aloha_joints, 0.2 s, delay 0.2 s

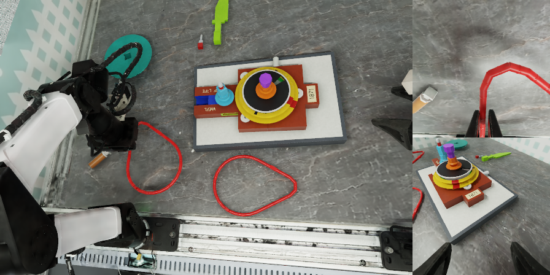R joints -12 68 25 -14 -56 -50, 259 -215 111, 47 75 -47, 84 -54 -1, 71. L joints 8 80 45 -57 0 8, 195 336 53, -5 0 -100, 2 -100 0, 6. Camera -1 3 712, 31 21 -93, 7 -98 -20
[0.145, 1.388, 0.779, -1.001, 0.003, 0.146, 0.06, -0.201, 1.189, 0.440, -0.238, -0.976, -0.881, 0.76]

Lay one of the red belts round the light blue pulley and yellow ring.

[-0.207, 1.398, 1.113, -1.315, 0.014, -0.528, 0.00, -0.201, 1.189, 0.440, -0.238, -0.976, -0.881, 0.77]
